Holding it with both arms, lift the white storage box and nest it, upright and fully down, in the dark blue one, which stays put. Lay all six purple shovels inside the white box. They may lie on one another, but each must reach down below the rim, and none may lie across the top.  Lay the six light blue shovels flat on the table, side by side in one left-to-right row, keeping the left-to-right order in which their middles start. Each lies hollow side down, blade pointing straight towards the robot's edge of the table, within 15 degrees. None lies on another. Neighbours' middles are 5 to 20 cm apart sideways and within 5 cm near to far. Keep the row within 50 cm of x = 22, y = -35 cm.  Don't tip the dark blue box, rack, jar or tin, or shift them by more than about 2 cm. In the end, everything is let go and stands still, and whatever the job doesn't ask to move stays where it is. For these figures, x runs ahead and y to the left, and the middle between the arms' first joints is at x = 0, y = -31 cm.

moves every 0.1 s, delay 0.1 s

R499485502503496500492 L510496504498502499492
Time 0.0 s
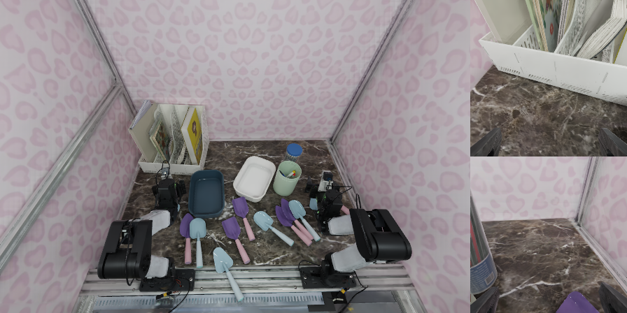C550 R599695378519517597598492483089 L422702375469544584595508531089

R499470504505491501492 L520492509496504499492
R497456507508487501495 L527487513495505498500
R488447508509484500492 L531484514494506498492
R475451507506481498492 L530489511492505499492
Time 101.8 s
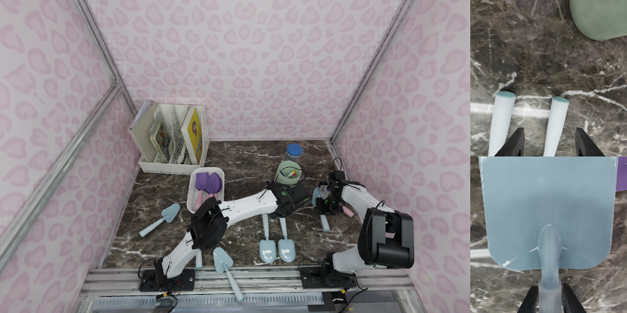C550 R599714344500599513600500496020 L546704343517594529594476526047

R475471512523495506490 L490459502485492485500
R473469519524494506490 L490460502485492485500
R478477517519495506490 L494465497488495488500
R479476518518496506490 L494466496489495488500
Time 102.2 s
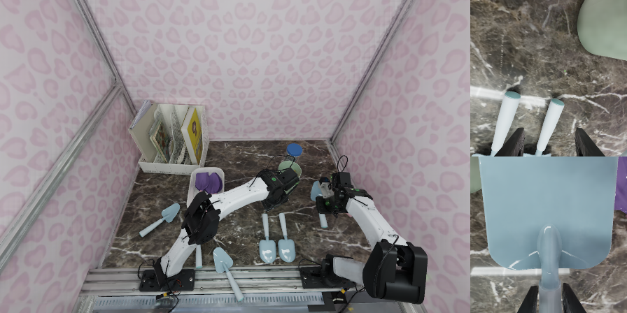C550 R593704347495594534600504503020 L542698349523595519588471538047

R476474519518495505490 L494466496489496488500
R476475519518494505490 L495466495490496488500
R473469521520493505490 L493463499490495488500
R472466523521493505490 L493462499490494487500
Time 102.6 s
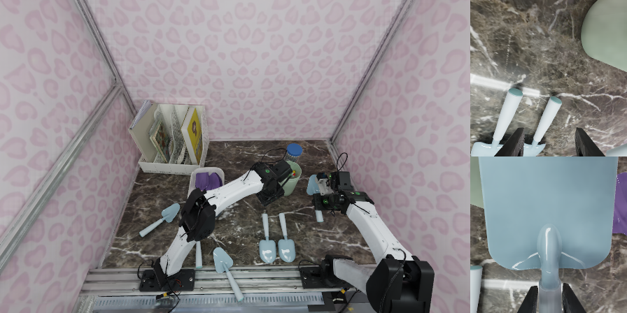C550 R587698350491589545599505510020 L539695351527595513584470545047

R472467522520493505490 L494464497490495487500
R469464523522493505490 L492464497490495487500
R467461524524492505490 L492463498490495487500
R469463523523493505490 L494463497491495487500
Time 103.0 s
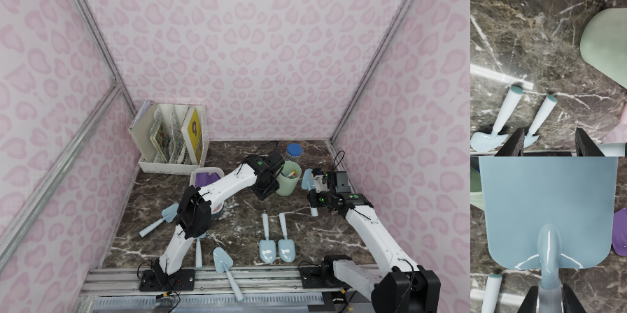C550 R578691354484581556598505520020 L536692354533594507578468554047

R468464523523493506490 L493462498490495487500
R466466522523493506490 L492462497489495487500
R468470519521493506490 L493464496491495487500
R465471518523493507490 L492466496490495487500
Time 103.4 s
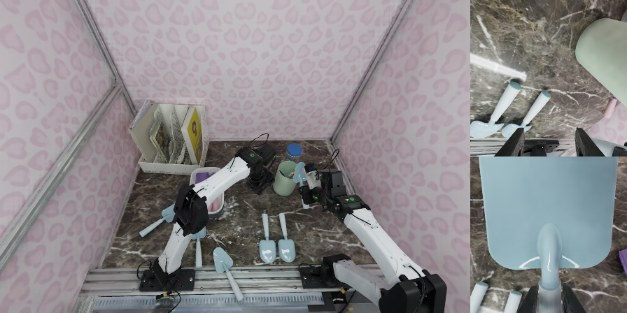C550 R568684359474570566595505532020 L532687359540592503572467561047

R463472518524493508490 L491466495489495487500
R467475516522494508490 L493467493490496488500
R465472517523494510490 L492464496490495487500
R462470518525493511490 L492462497489494486500
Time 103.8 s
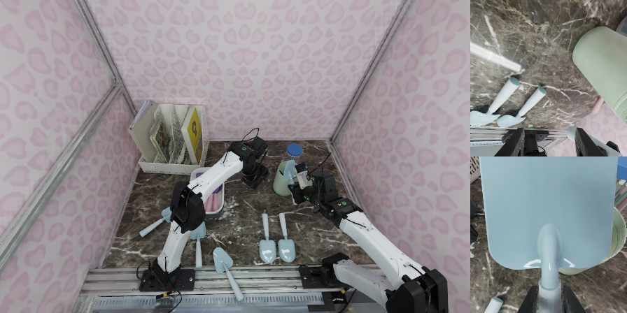C550 R558681361466559573592503540020 L529685361545589499565468569047

R467474515522494511490 L494464494491495487500
R464474516523493512490 L492464496490494487500
R462472517525492514490 L492464496489494486500
R457470518527490517490 L490461498488493484500
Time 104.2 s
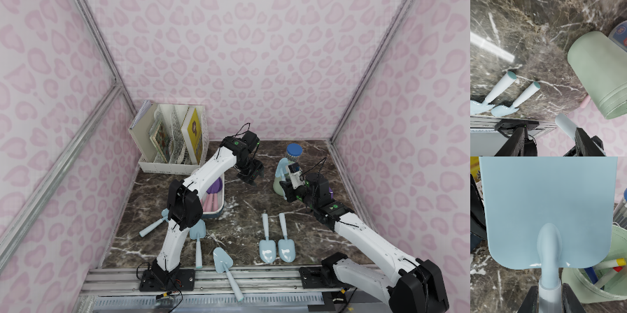C550 R547679364456546577587502549020 L525680364552585496557469576047

R457467518528489519490 L488460500487492484500
R461461518530488520490 L489462499486492484500
R463454517531486521490 L491461498486492483500
R467450513532484522490 L493465497485492483500
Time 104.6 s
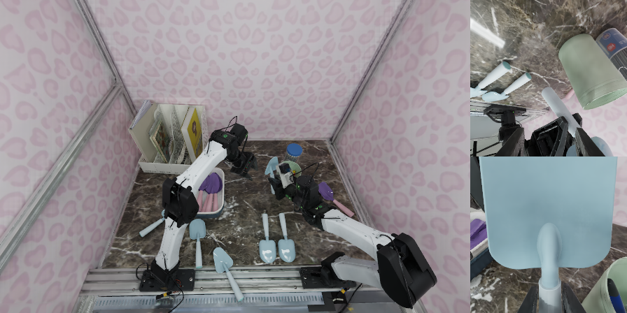C550 R536680371445527579582503557020 L519674370561579495545471584047

R471448509532482522490 L493468498485492484500
R476447502531481521490 L496468498485493484500
R481447497530480520490 L498468499485493483500
R483444488529478519490 L502474498483494484500
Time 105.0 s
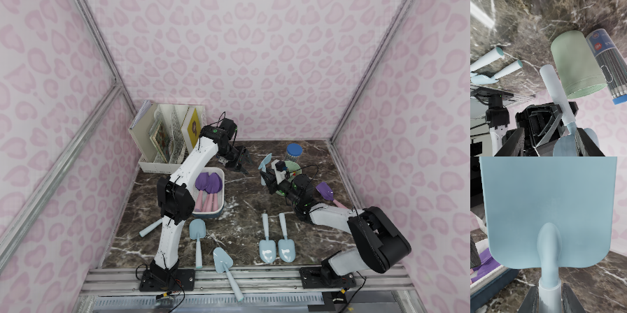C550 R528676376431504572572502569020 L515668373570571494533475591047

R485443482528478518490 L504481498482494485500
R488447480524482515490 L507486496485496488500
R492455482519487512490 L511490492488499490500
R496465485514492508490 L514492490492501492500
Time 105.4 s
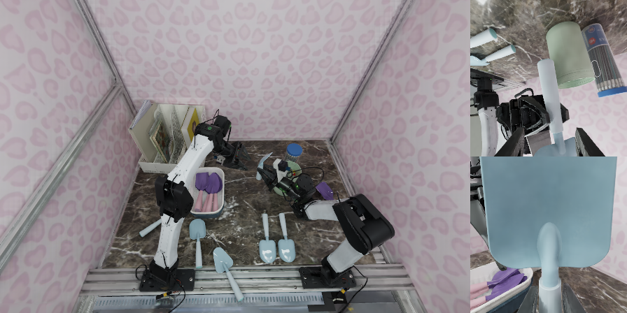C550 R524668374421485559560498580020 L514666375576565492525483595047

R499474489510495506490 L516495491494501493500
R500480491508497505490 L516497491495501493500
R501482493507497505490 L517498490495502494500
R501483494506498504490 L518495488496502494500
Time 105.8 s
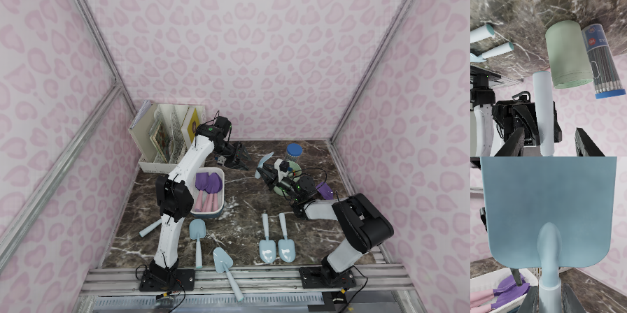C550 R524664373420480556558496581020 L515669376576564492523485596047

R501486495505498503490 L517491488497503493500
R501490496504499502490 L514492488497503494500
R501493497503500502490 L511490489497502494500
R500495499 L510489489497502494500
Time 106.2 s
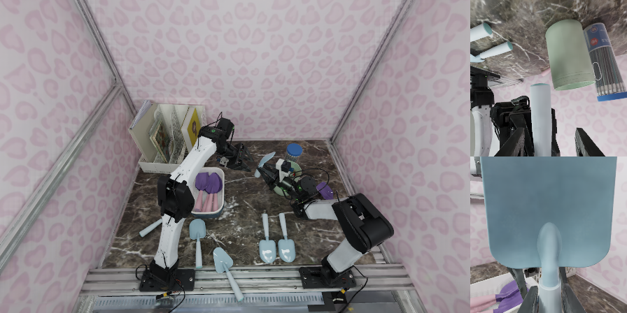C550 R524662372419476554556494582020 L517669376577563492523484596047

R500498499 L509489488497502494500
L509487487497503494500
L509486487497503494500
L507485488498503495500
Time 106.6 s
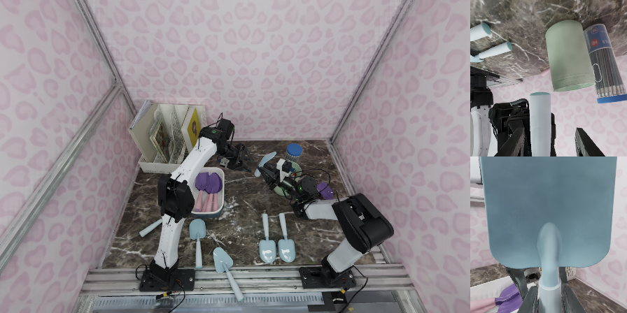C550 R524661371419475553556494582020 L519670375578562491523486596047

R501502501 L505487491499502496500
R501502501 L501489494
R501502501 L499490496
L499493497
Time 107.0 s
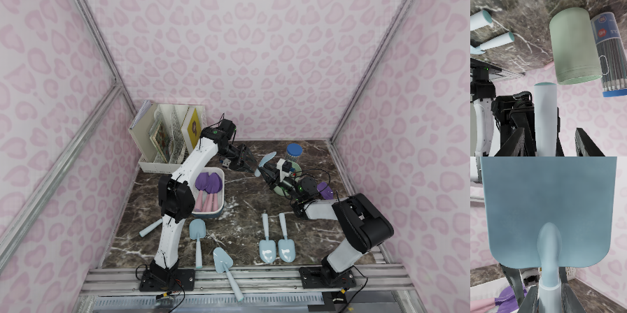C550 R524661371420475554557494582020 L520667373580559489524486596047

L499498499
L499502500
L499504501
L499504501
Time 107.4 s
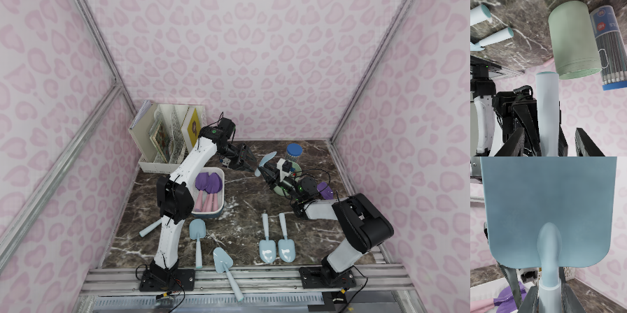C550 R524661372420475554557494582020 L520666373580559489524485596047

L499504501
L500503501
L500503501
L500503501
L500503501
L500503501
L500503501
L500503501
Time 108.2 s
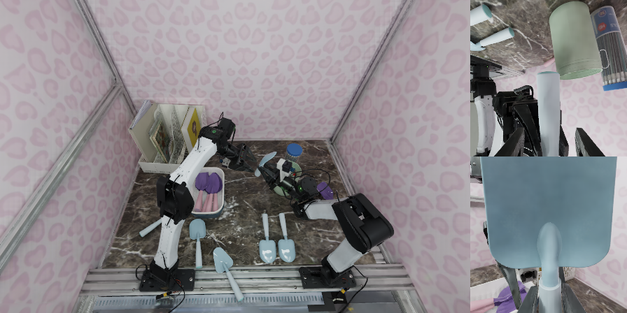C550 R524661372420475554557494582020 L520666373580559489524485596047

L500503501
L500503501
L500503501
L510511499
L520520497
L526521496
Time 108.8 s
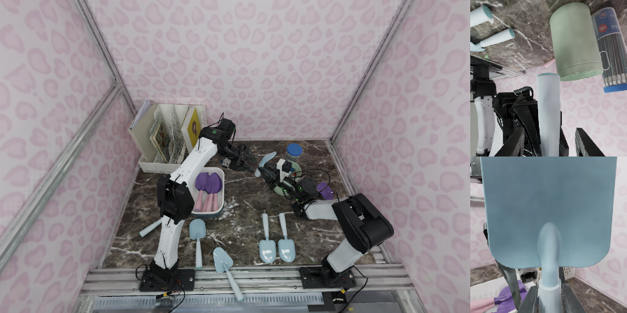C550 R524661372420475554557494582020 L522670372579560487525488596047

L526512499
L517500504504498497495
L508496508504498497495
L502495507503498498500
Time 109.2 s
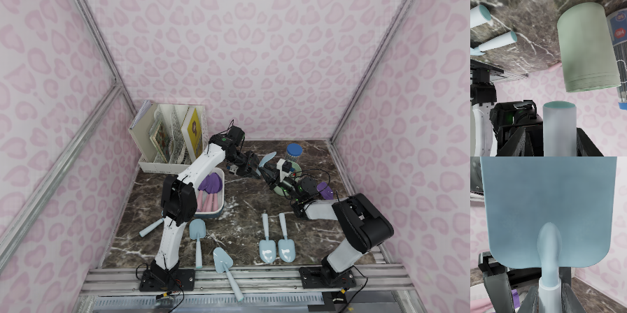C550 R524661372420475554557494582020 L528675370579560486526489596043

L501493506503498498500
L500493505503498499500
L500494504
L499493503502499499460
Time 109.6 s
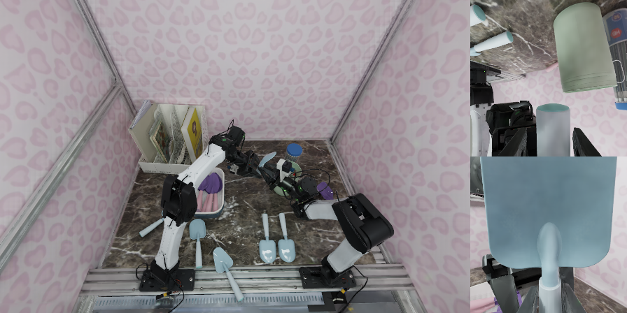C550 R524661372420475554557495582020 L528675371579560487525487596043

L498493502502499499460
L498493500501500499477
L499493500501500499477
L500493499501500499477
L500493499
R500499500500500500526 L499493499
R500499500500500500526 L499493499
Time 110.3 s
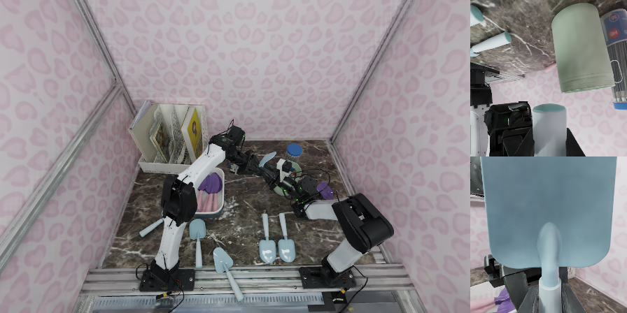C550 R524661372420475554557495582023 L528675371579560488524487596024

R503501498500500500521 L499492499
R506502496 L498493499
R516506488 L495491500
R525508480 L491490500
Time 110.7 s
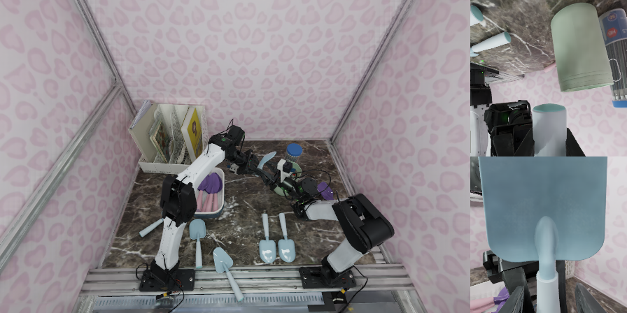C550 R526663371420476555558495581044 L528674371579560489524486596024

R534506487500502495500 L493493498504503502490
R537501497500504490500 L497498494508506504490
R528498503500503490500 L500501493509506505490
R527506508496504488500 L504507491510507506490
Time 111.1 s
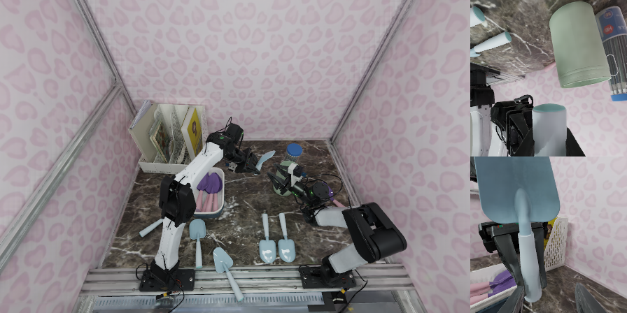C550 R540662370424480561564491577044 L526672371578562490526482595024

R527516514491506488500 L509510488510508507490
R530515518490507488500 L512512487511509508490
R534509521491508489500 L513515487511509509490
R534505522492508490500 L513516488512508509490
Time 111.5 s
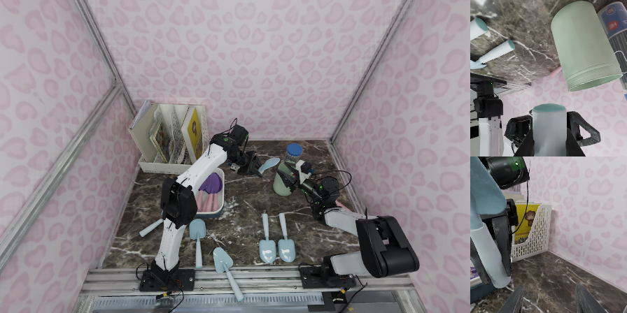C550 R550666375429493570570490570044 L530673367574567490534476591024

R534505521491508490500 L513517489512508509490
R535506520490509490500 L515519489513508510490
R536505519489509490500 L517521489513509510490
R533505517490508491500 L517521490513509510490
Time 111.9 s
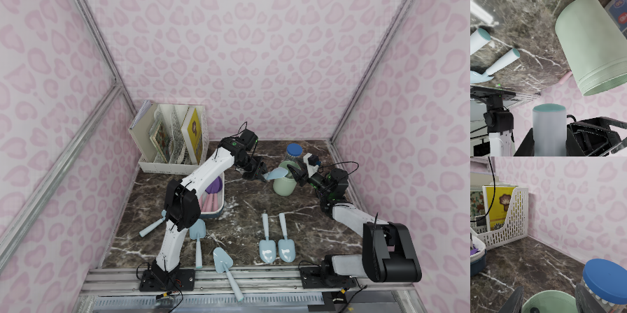C550 R563668382438506578578489562044 L535676362567574492544469585024

R535507517488509491500 L518523490514509510490
R536510517487510491500 L520526491515509511490
R531509514488508492500 L517526494513507510490
R532515513486508491500 L519530493514508511490
